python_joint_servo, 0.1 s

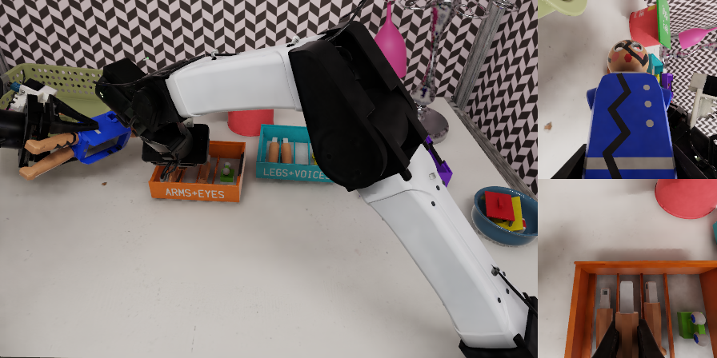R joints 54 137 116 -43 34 50, 403 91 60, 65 -4 -76, -7 -100 0, 16. L joints 15 101 59 -24 63 -11, 378 249 109, 40 -81 -43, -4 -48 88, 60. Camera -157 -24 480, 76 -5 -65, -4 -100 3
right.servo_j([0.942, 2.394, 2.019, -0.743, 0.592, 0.870])
right.gripper.move(0.016)
left.servo_j([0.255, 1.760, 1.029, -0.427, 1.091, -0.197])
left.gripper.move(0.060)

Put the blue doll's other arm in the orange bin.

right.servo_j([0.942, 2.420, 1.975, -0.679, 0.597, 0.878])
right.gripper.move(0.000)
left.servo_j([0.255, 1.760, 1.030, -0.428, 1.091, -0.197])
left.gripper.move(0.019)
